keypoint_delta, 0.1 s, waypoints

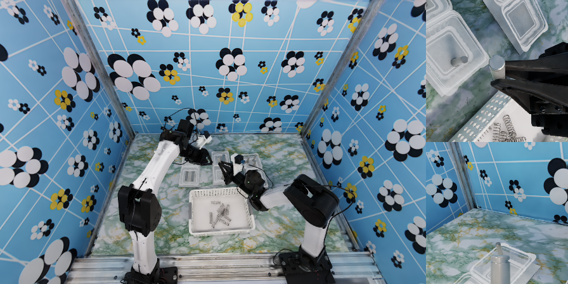R 47 702 478, -70 -2 72, 70 22 68, 11. L -16 653 455, 63 77 11, 71 -50 -50, 29. Camera 878, 1 75 66, 100 -1 0

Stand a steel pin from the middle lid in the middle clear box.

R501496492503490502487484489 L509495502504498503498501509
